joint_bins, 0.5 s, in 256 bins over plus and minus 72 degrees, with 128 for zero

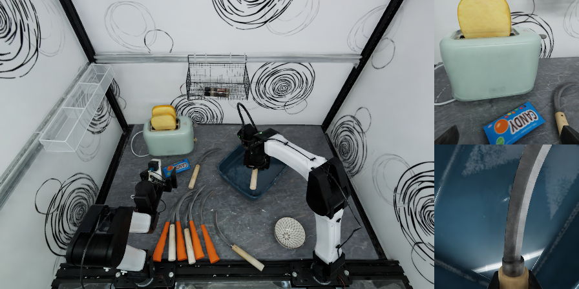R joints 31 117 99 -62 13 43, 389 -114 119, 26 -12 -96, -23 -97 6, 22. L joints -3 84 11 64 2 0, 358 275 142, 98 -10 -15, -10 -99 1, 89. Camera -132 68 872, 65 -2 -76, -1 -100 1

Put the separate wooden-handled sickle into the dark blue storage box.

125 139 113 151 130 135 0 128 128 128 128 128 128 255
